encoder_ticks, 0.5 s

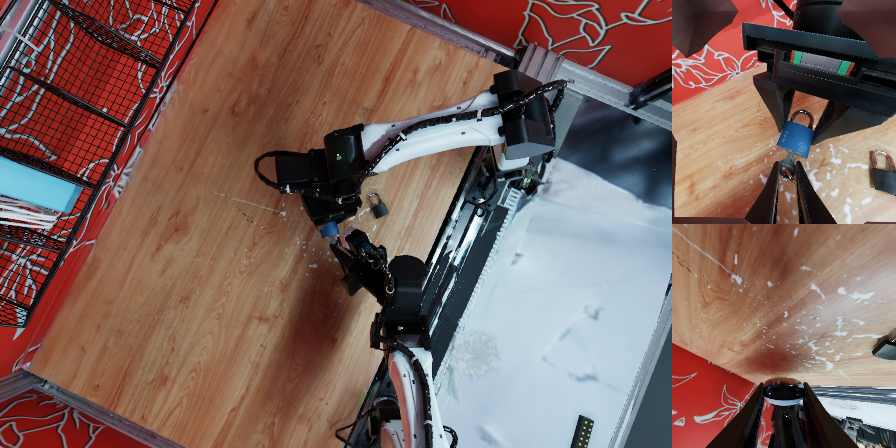R joints 35 111 88 -55 -26 80, 292 -13 100, -11 46 -88, -70 -66 -26, 37. L joints -64 87 36 11 -40 -12, 252 21 104, 84 -26 -47, -40 -89 -24, 18. Camera 251 39 872, 3 -7 -100, -90 -43 0
2446,3311,3049,1418,1755,2959,37,1322,3033,2462,2176,1589,1910,18

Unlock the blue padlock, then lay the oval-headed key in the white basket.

2444,3315,3045,1427,1751,2958,0,1321,3033,2460,2170,1590,1907,0
